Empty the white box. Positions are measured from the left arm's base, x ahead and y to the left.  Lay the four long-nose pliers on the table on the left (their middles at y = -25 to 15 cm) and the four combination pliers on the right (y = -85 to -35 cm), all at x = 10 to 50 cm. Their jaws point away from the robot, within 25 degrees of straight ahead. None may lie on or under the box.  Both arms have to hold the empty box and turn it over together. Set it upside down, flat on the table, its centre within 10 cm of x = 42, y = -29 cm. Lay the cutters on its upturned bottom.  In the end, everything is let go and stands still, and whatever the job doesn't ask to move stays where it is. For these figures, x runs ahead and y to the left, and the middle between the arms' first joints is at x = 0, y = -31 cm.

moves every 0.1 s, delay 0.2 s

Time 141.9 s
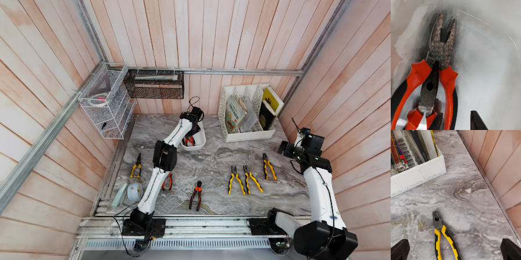C551 R623670356527567569593501462089 L498716415499592538584480551024

L496518505
L496518504
L495518504
L495518504
L495517503
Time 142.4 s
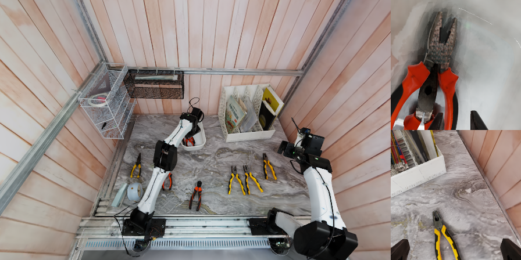C551 R623670356527567569593501462089 L498717415499592539584480551024

L497513501
L499506500
hold
hold
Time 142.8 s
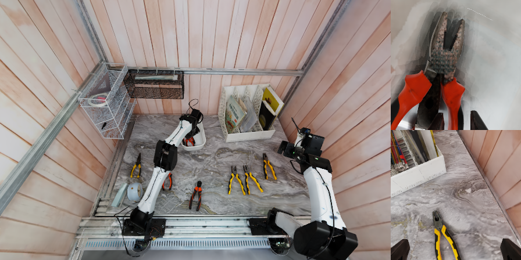C551 R623670356527567569593501462089 L496722416497593537583481552024

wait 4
L501500500
L501502501
L501503502
L501505503
L501504504
L501502504
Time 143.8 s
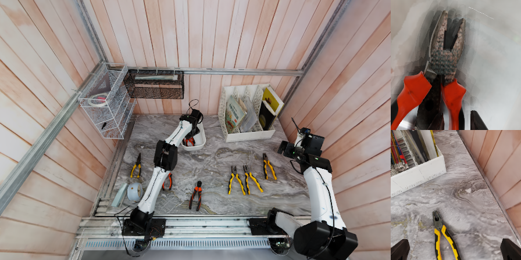C551 R623670356527567569593501462089 L496723416497593537583482552024

L500499503
L500498502
L500498501
L499498501
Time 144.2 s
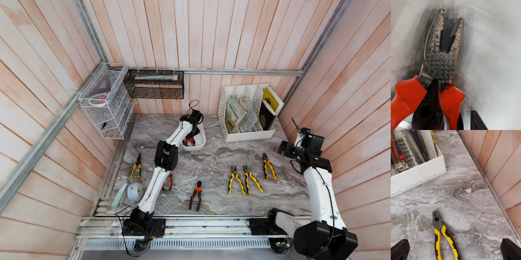C551 R623670356527567569593501462089 L497724417497593537584482552024

hold
hold
hold
hold
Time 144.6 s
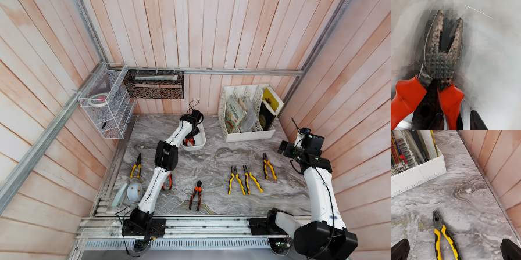C551 R623670356527567569593501462089 L497723417497593537584482552024

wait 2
L500502501
L500503501
L500502501500500499476
L500501501500500499476
L501501501500500499485
